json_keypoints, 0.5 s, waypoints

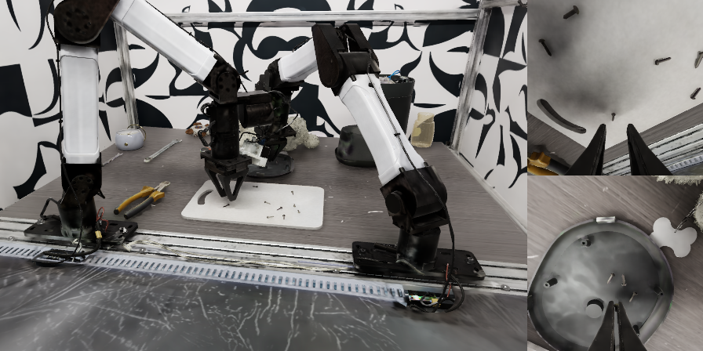R 434 -1 30, 21 15 -97, 57 -82 0, 4. L 154 56 42, 0 -1 -100, -63 -78 1, 24. Camera -550 -138 393, 91 15 -39, 16 -99 0
{"right": {"points": [408.9, -18.8, 145.9, 427.1, 8.5, 29.9, 440.8, -11.1, 29.9]}, "left": {"points": [154.5, 56.8, 162.0, 140.4, 38.5, 42.2, 168.1, 72.7, 41.8]}}

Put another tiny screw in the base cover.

{"right": {"points": [408.9, -18.7, 145.0, 427.8, 7.1, 28.9, 439.3, -9.3, 28.8]}, "left": {"points": [154.6, 60.8, 135.9, 139.7, 43.1, 16.1, 169.7, 75.7, 15.7]}}
